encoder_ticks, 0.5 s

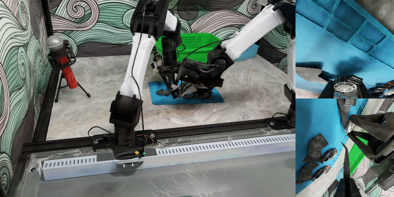R joints 77 107 61 -28 60 -44, 223 7 87, 88 -5 -47, 45 40 80, 8. L joints -33 126 98 -68 11 -61, 310 66 31, -20 -10 -97, 47 -88 -1, 36. Camera -662 364 557, 84 -17 -51, -18 -98 2
2921,3261,2738,1730,2730,1552,8,1675,3481,3160,1270,2176,1358,36

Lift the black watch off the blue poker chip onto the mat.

2919,3265,2744,1729,2727,1548,0,1677,3482,3156,1277,2171,1363,31
